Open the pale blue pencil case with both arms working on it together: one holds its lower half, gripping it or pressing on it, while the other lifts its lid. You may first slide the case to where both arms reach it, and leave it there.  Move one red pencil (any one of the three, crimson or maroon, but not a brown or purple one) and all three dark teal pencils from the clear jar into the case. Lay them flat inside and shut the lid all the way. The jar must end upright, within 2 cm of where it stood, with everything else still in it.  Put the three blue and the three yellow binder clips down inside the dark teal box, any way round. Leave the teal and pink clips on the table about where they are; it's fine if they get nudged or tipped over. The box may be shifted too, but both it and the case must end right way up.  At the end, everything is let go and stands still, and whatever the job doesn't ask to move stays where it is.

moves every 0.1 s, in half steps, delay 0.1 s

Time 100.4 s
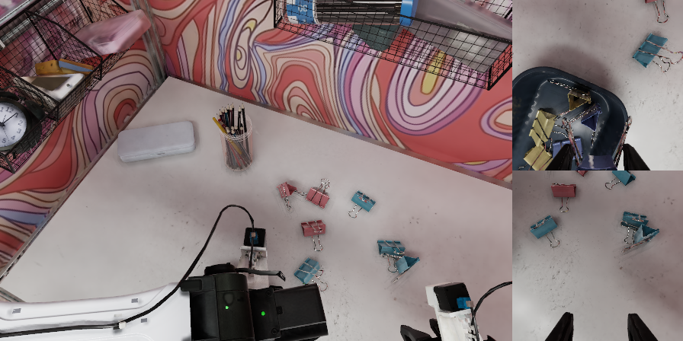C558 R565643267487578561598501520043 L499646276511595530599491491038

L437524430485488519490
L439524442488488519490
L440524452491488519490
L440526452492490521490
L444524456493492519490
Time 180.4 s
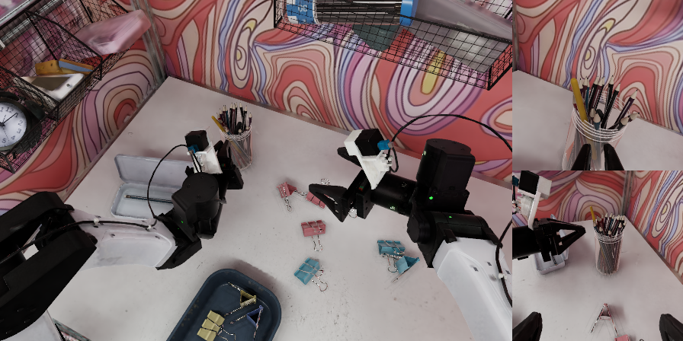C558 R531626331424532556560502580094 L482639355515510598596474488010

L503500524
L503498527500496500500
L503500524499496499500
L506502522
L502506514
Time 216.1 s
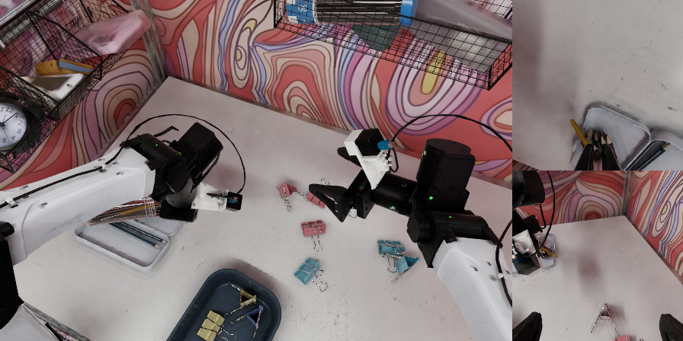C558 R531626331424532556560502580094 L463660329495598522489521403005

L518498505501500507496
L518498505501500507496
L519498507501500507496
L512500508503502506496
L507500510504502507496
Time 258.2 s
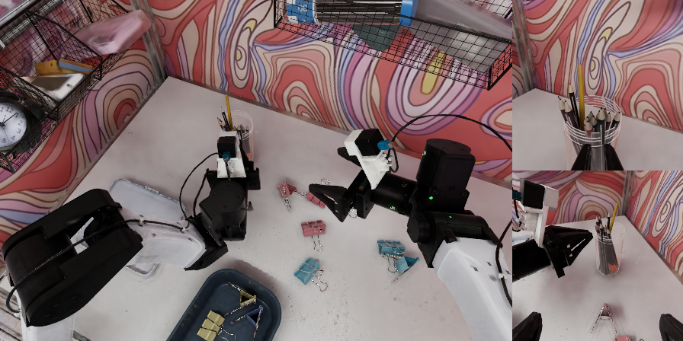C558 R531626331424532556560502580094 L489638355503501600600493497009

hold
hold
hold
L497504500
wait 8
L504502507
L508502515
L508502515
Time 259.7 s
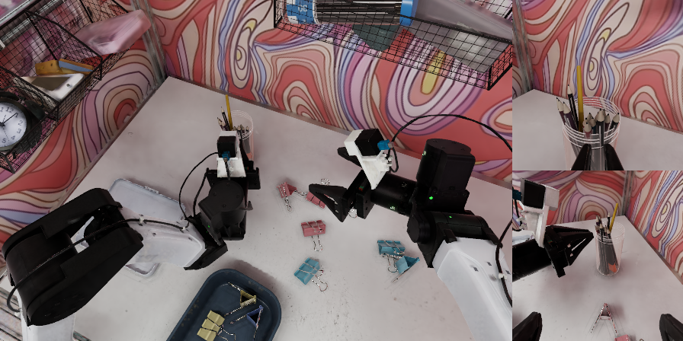C558 R531626331424532556560502580094 L489639356503501600600493497009

L510494518500498500500
L512490519
L512492519
L507496520500498500500
L506498522499496501500
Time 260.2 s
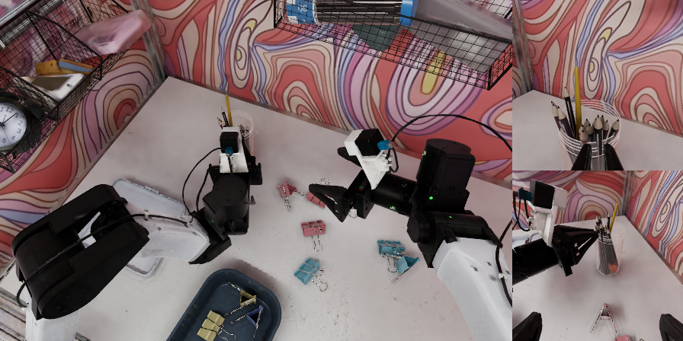C558 R531626331424532556560502580094 L490639359502501600600492498009

L507496520
L508494515
L505494509
L504496504
L504496504
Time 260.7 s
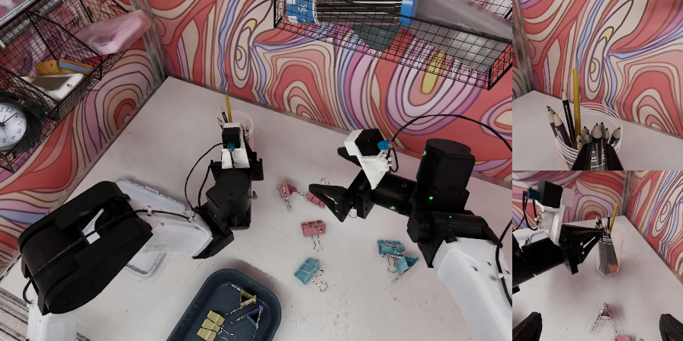C558 R531626331424532556560502580094 L490639361501501600600493499009

L504496504
L504496504
L504496504
L503498503
hold
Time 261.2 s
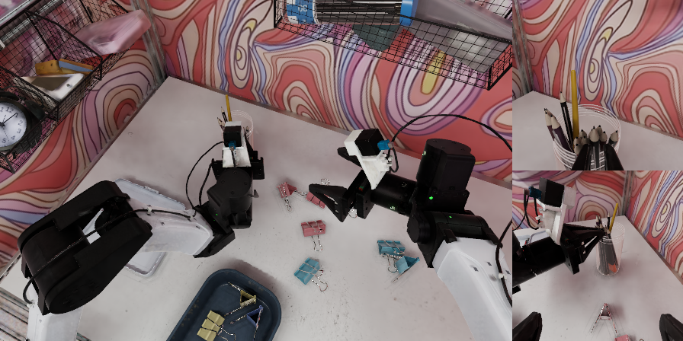C558 R531626331424532556560502580094 L490639361501501600600493499009

hold
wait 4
L493498501
L487498501
L483498499501498499500
L480498499501498499500
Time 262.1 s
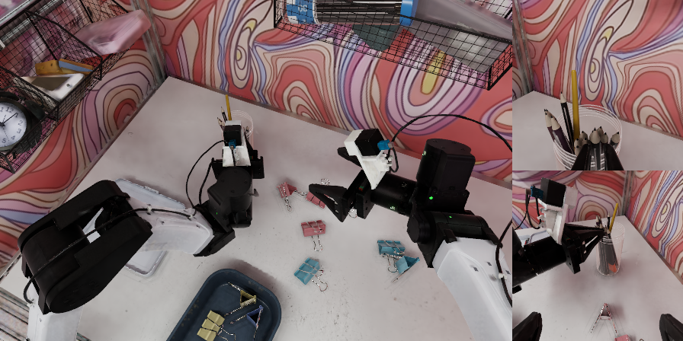C558 R531626331424532556560502580094 L490639362500502600600493500009

L485498495
L489498494
L492496494
L492496494
L493496493
L493496493
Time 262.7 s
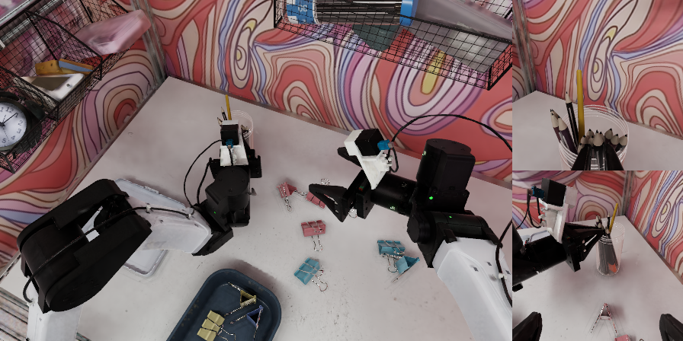C558 R531626331424532556560502580094 L489639362499502600600493501009

L493496495
L496494496
L499494499
L499494499
L500494500
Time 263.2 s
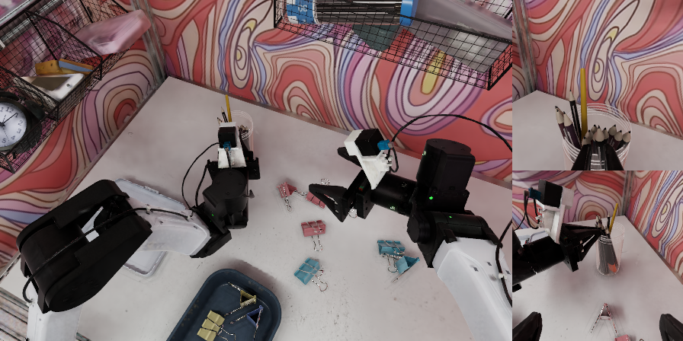C558 R531626331424532556560502580094 L488640362499501600600493501009

L500494500
L501494501
L501494501
L503494500
L503494500
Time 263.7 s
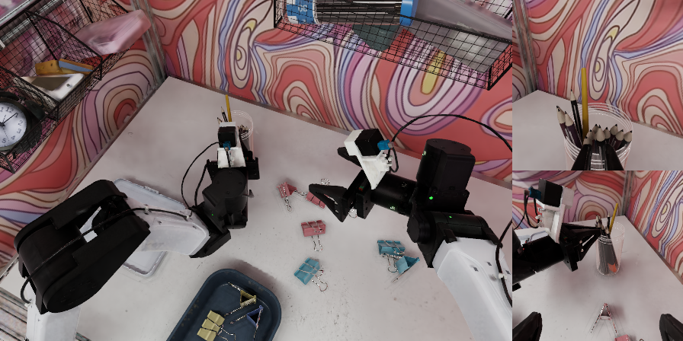C558 R531626331424532556560502580094 L488640362499502600600493501009

L503494500
L503496500
L503496500
L503496500
hold
L503496500
L503496500
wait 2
L496494501500498500500
L491494502
L487494504
L483500505500496500500
L478506506
L478510506497494503500
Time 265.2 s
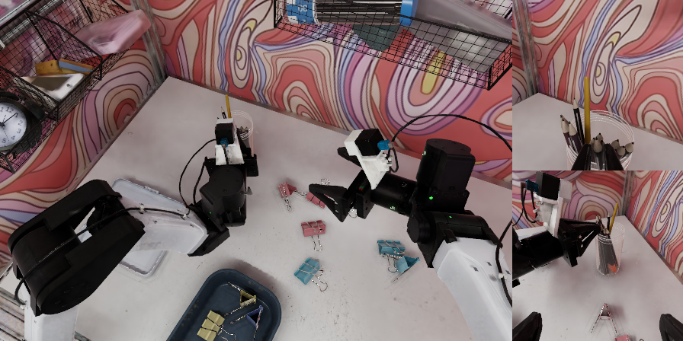C558 R531626331424532556560502580094 L487637362499501600600492502009

L479510500
L479510495
L483510478497500503500
L486512467
L499510460499502501500
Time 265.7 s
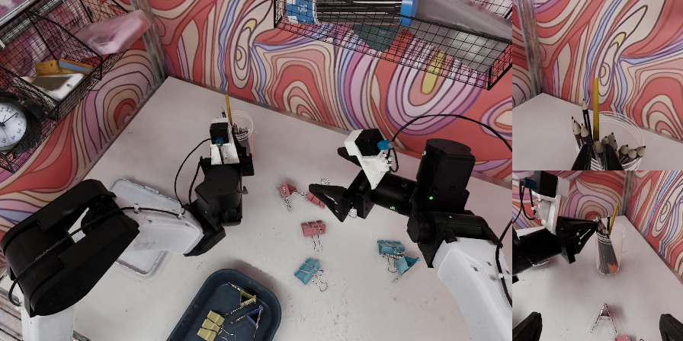C558 R531626331424532556560502580094 L484637362497501600600492503009

L509508462
L516508467
L516510472
L509510481
L509510483
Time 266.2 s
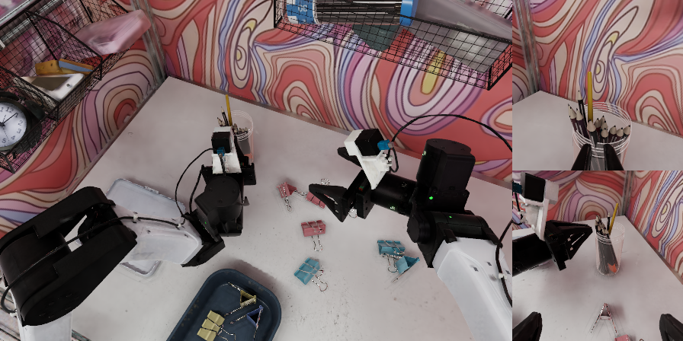C558 R531626331424532556560502580094 L486637357500501600600492500009

L509512486
L504512496
L501510507
L498510513
L498514510
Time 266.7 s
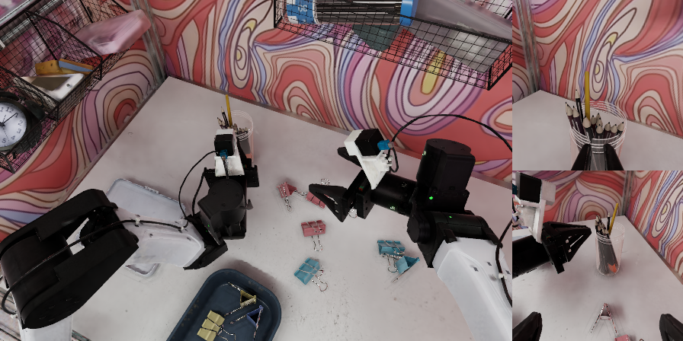C558 R531626331424532556560502580094 L487636355499500600600491501009

L500520506
L498524504496500504500
L498524504496500504500
L498524504496500504500
L498524504496498504500
L500522503496498504500
L500522503496500504500
L500518503
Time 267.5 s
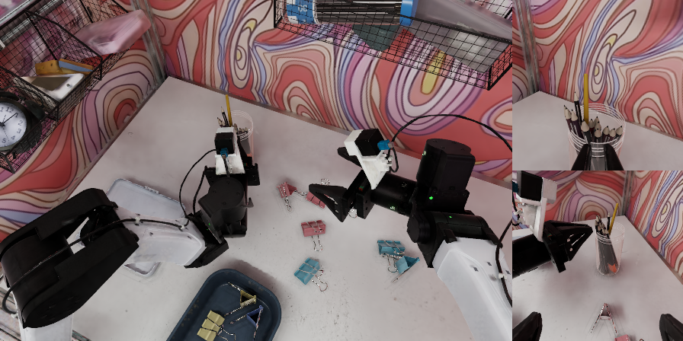C558 R531626331424532556560502580094 L488636356499500600600491501009

L500510500
L500504500
hold
hold
L502502511500498500500
L503502519
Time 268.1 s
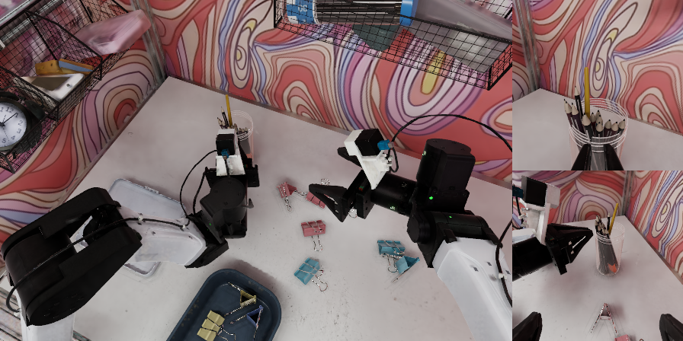C558 R531626331424532556560502580094 L487638356499502600600493501009

L502502520
L500500518500496500500
L502498517
L503498516
L501500516500496500500
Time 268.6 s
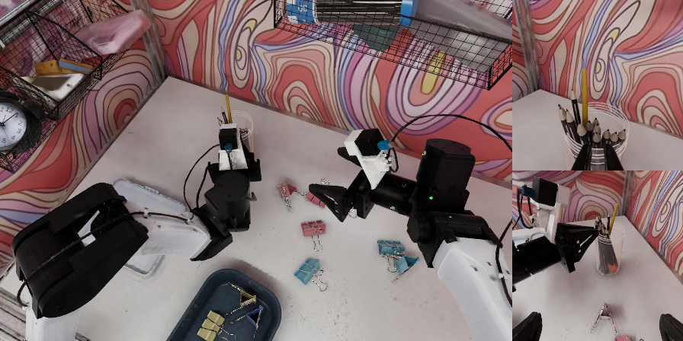C558 R531626331424532556560502580094 L488638360497502600600492503009

L498500515
L501500516
L499500514500496500500
L499500511
L500500506
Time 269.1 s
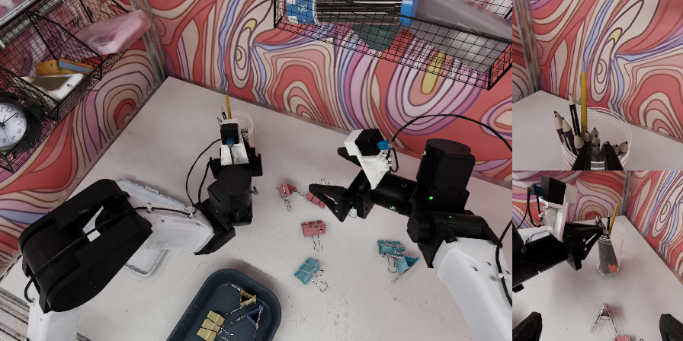C558 R531626331424532556560502580094 L488639363496502600600492504009

hold
L496498501
L496498501
L497498500
L497498500
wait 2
L504496502
L511496503
L517496504501502501500
L518502502
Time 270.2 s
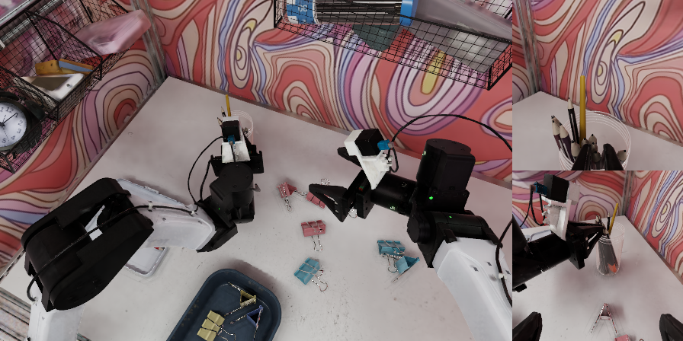C558 R531626331424532556560502580094 L489638364495501600600492505009

L517506495
L519504488497506503500
L514504474497508503500
L509502462500508503500
L508498461500508503500
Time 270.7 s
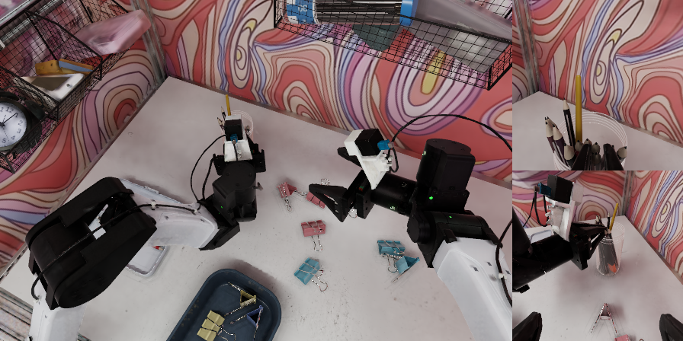C558 R531626331424532556560502580094 L490639364495501600600492505009

L501494459499508501500
L493490466500506500500
L489486467
L492480470503506497500
L496472471504506496500
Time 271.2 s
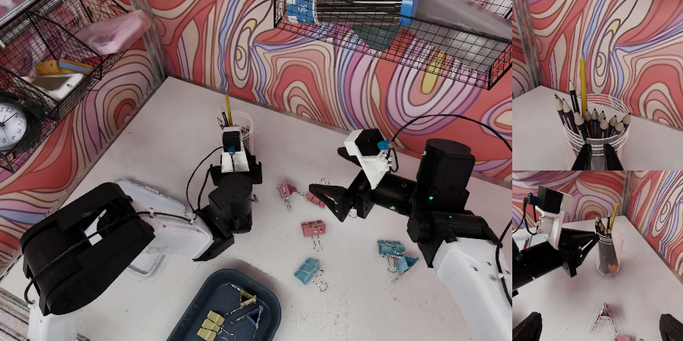C558 R531626331424532556560502580094 L488642359497504600600495503009

L498468483506504495500
L500468492507502493500
L499470499506500495500
L500472497506500495500
L502472496506502495500
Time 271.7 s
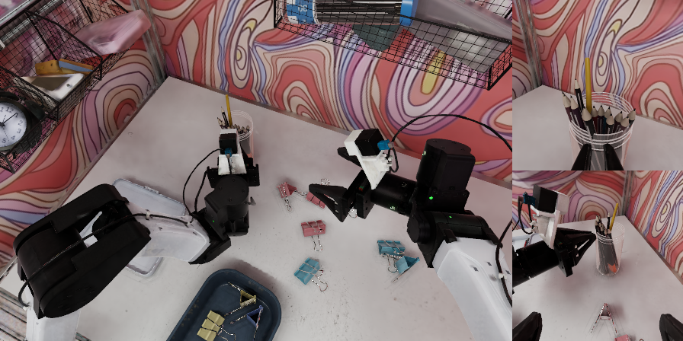C558 R531626331424532556560502580094 L487642358497504600600495503009

L505472493506502495500
L503472494506502495500
L505474493506502495500
L505474493506502495500
L503474494504502496500
L500478497
L500482497
L500494497
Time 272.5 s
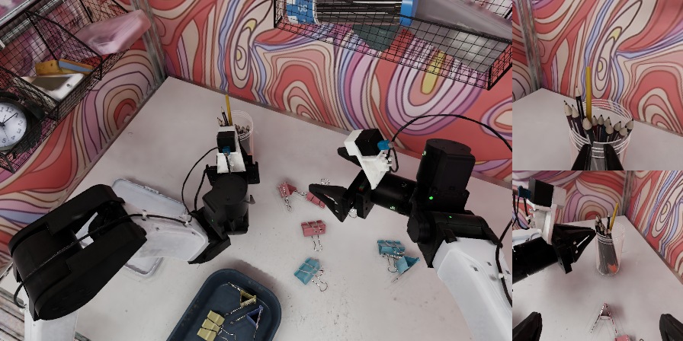C558 R531626331424532556560502580094 L487638358497502600600492503009

L501504499
L501508499
L501508499
L501508499
L501508499
L501508499
L501508499
L501506499
L500506500
L500506500
L501506499
L501506499
L501504499
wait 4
L500502508500498500491
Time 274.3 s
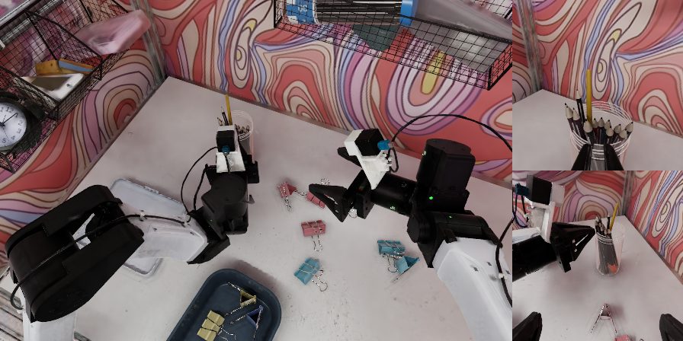C558 R531626331424532556560502580094 L487638358497502600600493503009

L498502518500496500491
L497502524
L497502530
L499506525
L496508525500494500500
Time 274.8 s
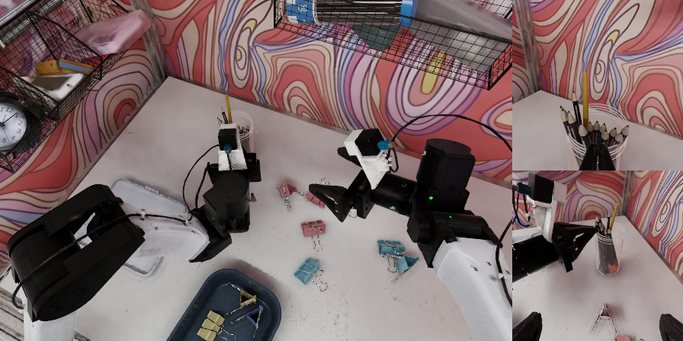C558 R531626331424532556560502580094 L488637359498501600600493502000

L496506525500494500500
L496504525500494500500
L492504526500494500500
L490506528500492500500
L492506526500492500500
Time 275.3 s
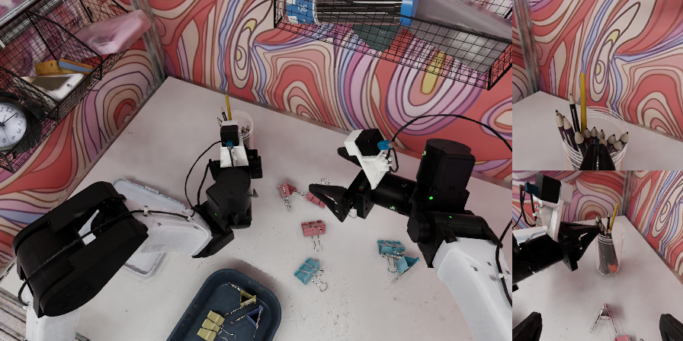C558 R531626331424532556560502580094 L488638361497502600600493503000

L493506522500494500500
L492506518
L491504517
L491504517
L491504517
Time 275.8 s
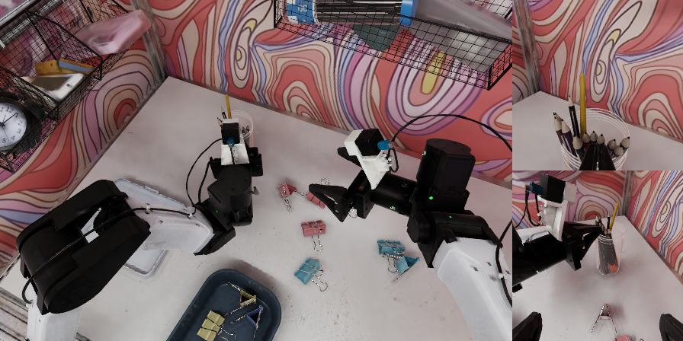C558 R531626331424532556560502580094 L488638363496502600600493504000

L492504512
L495504507
hold
hold
hold
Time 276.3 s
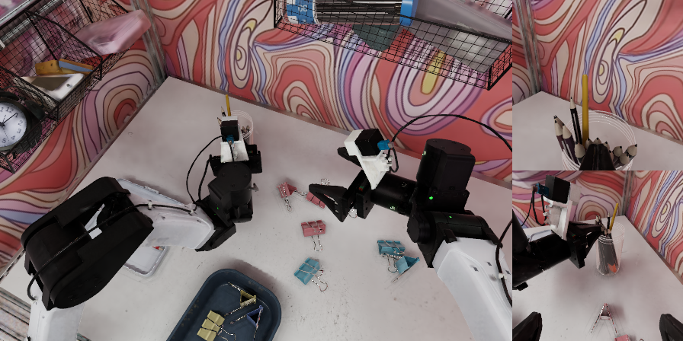C558 R531626331424532556560502580094 L488639364495502600600493505000

hold
L502498496500498500514
L507498493500500500509
L512498492500500500506
L516500494
L516500497
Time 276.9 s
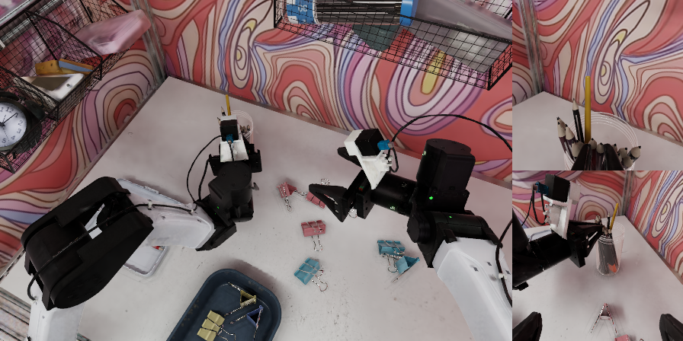C558 R531626331424532556560502580094 L487638365493501600599493507009

L519502494
L517502492
L515502492
L512502492
L512502492
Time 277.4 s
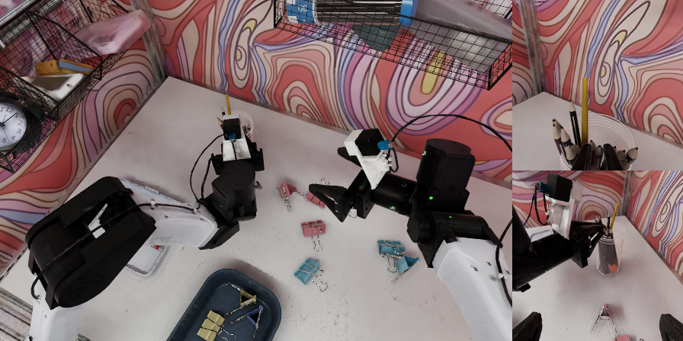C558 R531626331424532556560502580094 L488638365492501600599493508009

L512502492
L510502493
L507502496
hold
hold
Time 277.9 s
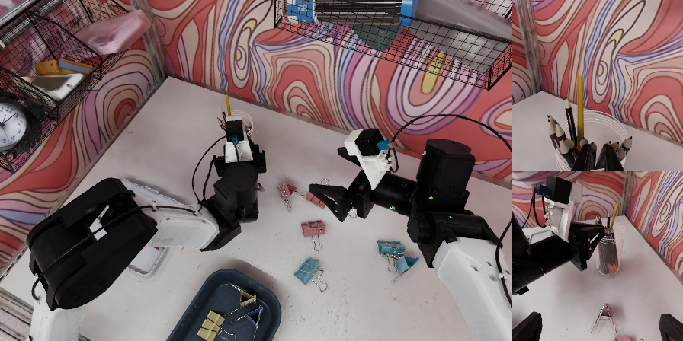C558 R531626331424532556560502580094 L490638364493502600599493507009

hold
hold
L499498496
L498498491
L496500487
L494500484
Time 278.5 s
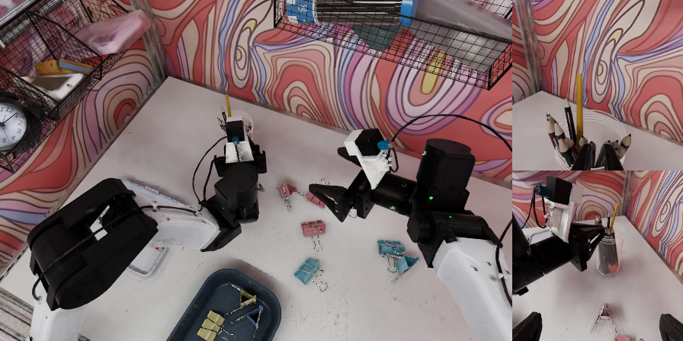C558 R531626331424532556560502580094 L490638364493502600600493507009

L494500476501502504500
L494496470500504508500
L498492464501506513500
L496488466501506513500
L497474470504506510500
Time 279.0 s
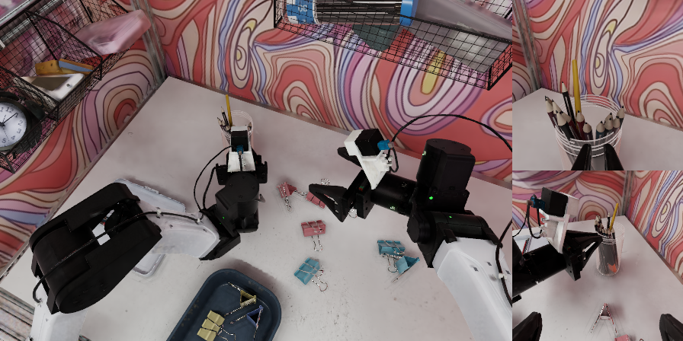C558 R531626331424532556560502580094 L491642360496504600600500504009

L495464480506504503500
L493460490507502499500
L492464497506502497500
L490468501506500495500
L488468508506498495500
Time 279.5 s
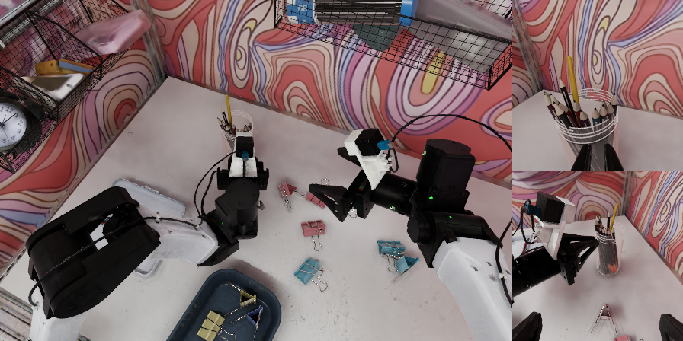C558 R531626331424532556560502580094 L492642357497504600600507502009

L488468514505498493500
L491468517505498493500
L492468512505498493500
L491472511505498493500
L488478508503498494500
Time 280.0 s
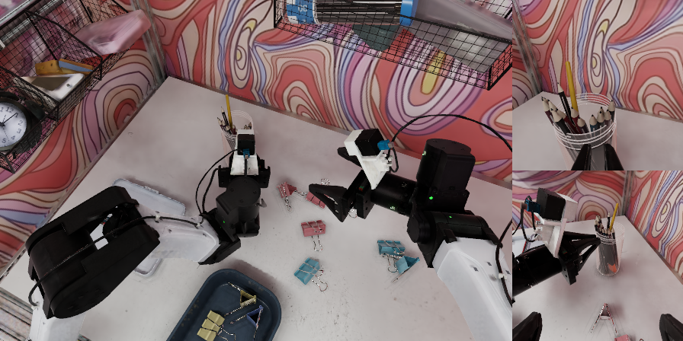C558 R531626331424532556560502580094 L492641358497503600600506502009

L488478508503498494500
L488478508503498494500
L488478508503498494500
L490478507503498494500
L494478503504500496500
L499480501504502496500
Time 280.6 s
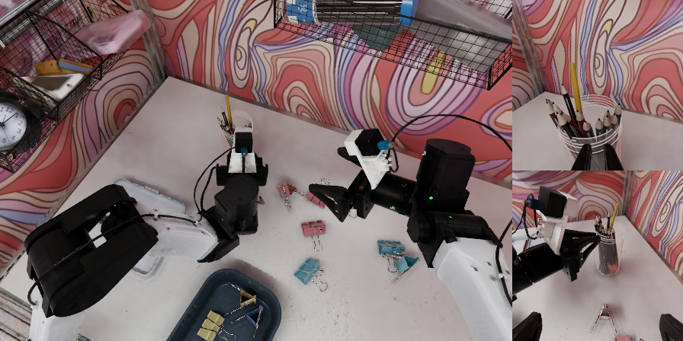C558 R531626331424532556560502580094 L491640359496503600600506504009

L500486500
L500492500
hold
hold
hold
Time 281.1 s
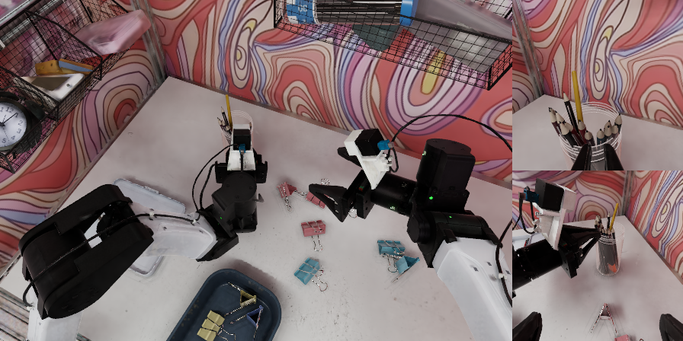C558 R531626331424532556560502580094 L491638359497502600600504503009

hold
L499504499
L499504499
L499504499
L499506499
L500506506499498501500
L501506516499496499500
L502506520
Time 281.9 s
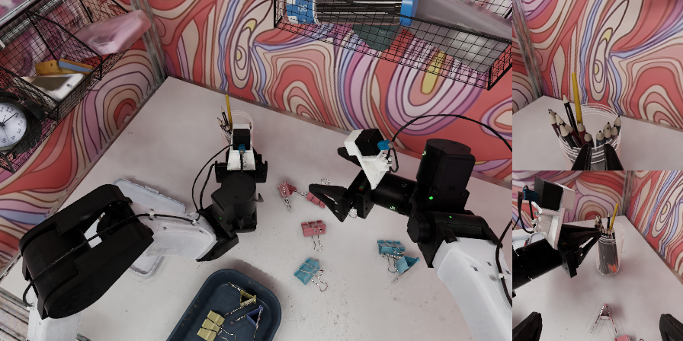C558 R531626331424532556560502580094 L491638359497501600600504503009

L503506524
L505514520
L506522519496496504500
L508526517496498504500
L509528519496498504500
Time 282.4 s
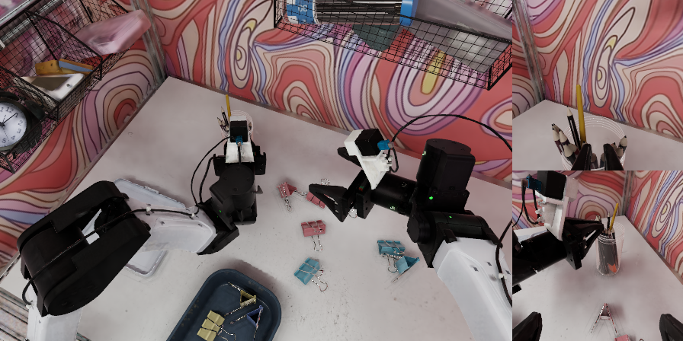C558 R531626331424532556560502580094 L490634362495499600600501505009

L506534519494496505500
L506536519493496507500
L508538515493498507500
L507538510493498507500
L505540509493498507500
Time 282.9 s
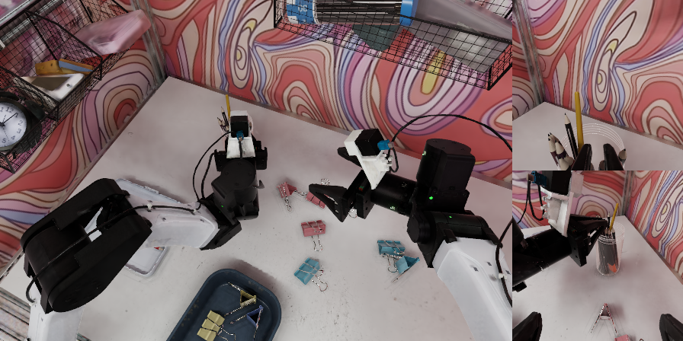C558 R531626331424532556560502580094 L490633364494498600600500506009

L507540507493498507500
L507538507493498507500
L503538506493498507500
L499538501491498508500
L497538500491498508500
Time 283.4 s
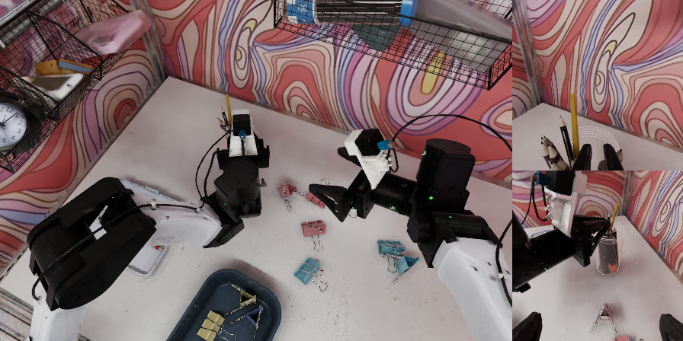C558 R531626331424532556560502580094 L491633365494497600600499506009

L497538500490498509500
L497536500490498509500
L496534498490498509500
L496534498491498511500
L497520497491498511500
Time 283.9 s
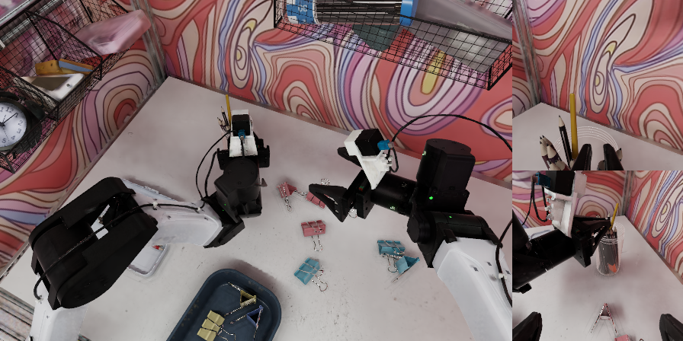C558 R531626331424532556560502580094 L491633365494497600600498506009

L499506496491498511500
L500490494491500511500
L499478493491500511500
L500476476492502510500
L502478460494506505500
L501484448497508503500
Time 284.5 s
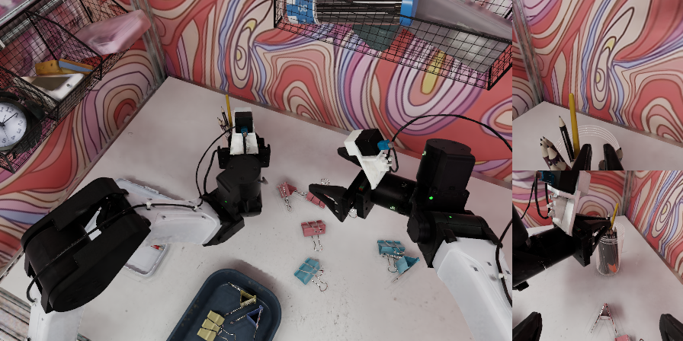C558 R531626331424532556560502580094 L491633365494501600600503506009

L504490442500510500500
L505496452504508496500
L506484465509506489500
L505466476514504482500
L505466485514502482500
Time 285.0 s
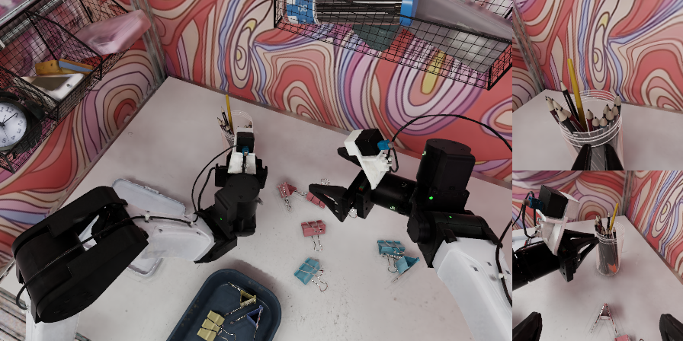C558 R531626331424532556560502580094 L491641358498507600599511501009

L506472489512502484500
L508474490511502485500
L506474497512502486500
L506470503512500486500
L504466502512500486500
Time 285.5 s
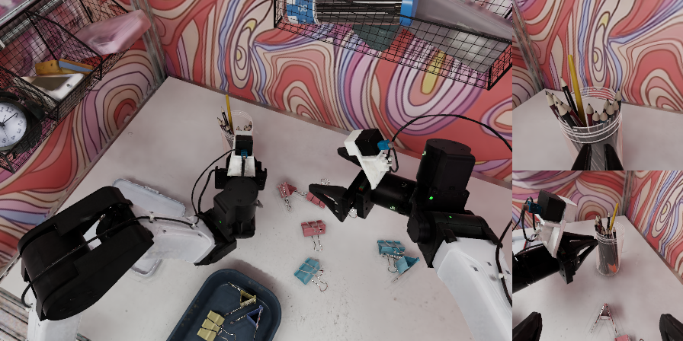C558 R531626331424532556560502580094 L491643357498506600600510501009

L505460506511500485500
L507454510512498484500
L508452509512498484500
L507454507512498486500
L503458503512500486500
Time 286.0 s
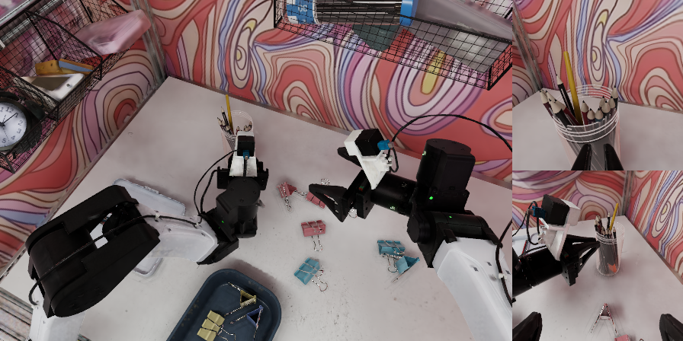C558 R531626331424532556560502580094 L492644358498506600600509502009

L503458503512500486500
L503458503512500486500
L500456503511500485500
L500458503511500488500
L501464501509500489500
